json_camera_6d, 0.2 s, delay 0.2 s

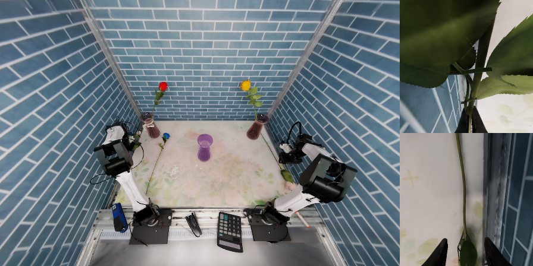R 560 191 787, 9 53 85, 100 -3 -8, 44. L -508 144 826, -25 72 65, 97 16 19, 4. Camera 803, 1 -64 -77
{"right": {"position": [0.560, 0.191, 0.787], "rotation": [0.015, -0.850, 0.526, 0.996, -0.032, -0.081], "gripper": 0.044}, "left": {"position": [-0.508, 0.144, 0.826], "rotation": [-0.032, -0.674, 0.738, 0.967, 0.165, 0.192], "gripper": 0.004}}

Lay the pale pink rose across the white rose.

{"right": {"position": [0.561, 0.219, 0.821], "rotation": [0.007, -0.852, 0.524, 0.996, -0.039, -0.075], "gripper": 0.043}, "left": {"position": [-0.465, 0.158, 0.822], "rotation": [-0.223, -0.677, 0.701, 0.962, -0.038, 0.269], "gripper": 0.001}}
